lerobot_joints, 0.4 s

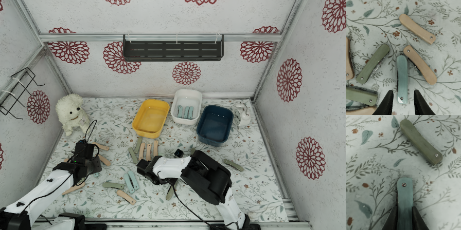R joints 58 119 72 -54 38 100, 264 -71 14, 50 -40 -77, -62 -78 1, 22. L joints -8 66 31 -26 -16 -22, 266 309 69, 51 17 -84, 31 -95 -1, 28. Camera -130 -62 893, 64 0 -77, 0 -100 0
{"right_j1.pos": 58.0, "right_j2.pos": 119.3, "right_j3.pos": 72.5, "right_j4.pos": -53.7, "right_j5.pos": 38.3, "right_j6.pos": 100.2, "right_grip.pos": 23, "left_j1.pos": -8.4, "left_j2.pos": 66.1, "left_j3.pos": 31.1, "left_j4.pos": -26.4, "left_j5.pos": -16.0, "left_j6.pos": -21.7, "left_grip.pos": 29}

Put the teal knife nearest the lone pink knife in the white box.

{"right_j1.pos": 52.6, "right_j2.pos": 114.2, "right_j3.pos": 78.0, "right_j4.pos": -57.7, "right_j5.pos": 38.7, "right_j6.pos": 89.4, "right_grip.pos": 0, "left_j1.pos": -8.4, "left_j2.pos": 66.1, "left_j3.pos": 31.1, "left_j4.pos": -26.4, "left_j5.pos": -16.0, "left_j6.pos": -21.7, "left_grip.pos": 28}
